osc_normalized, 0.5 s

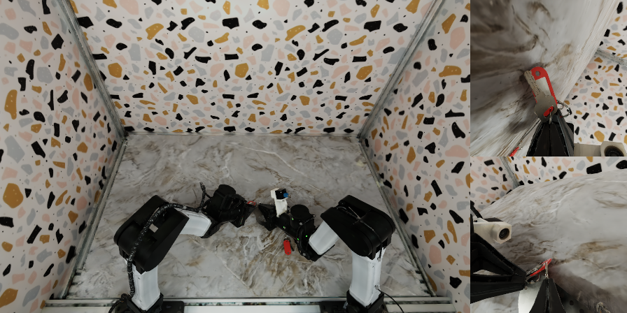R 339 -48 39, 69 66 -30, 57 -75 -34, 2. L 332 -11 49, 44 -73 -52, 57 -22 79, 2. Camera -115 75 875, 64 -2 -77, -1 -100 2

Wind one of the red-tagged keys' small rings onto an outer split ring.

[-0.027, -0.009, 0.027, 0.158, 0.024, -0.099, 1.00, 0.004, -0.013, 0.022, -0.050, 0.109, -0.032, 1.00]
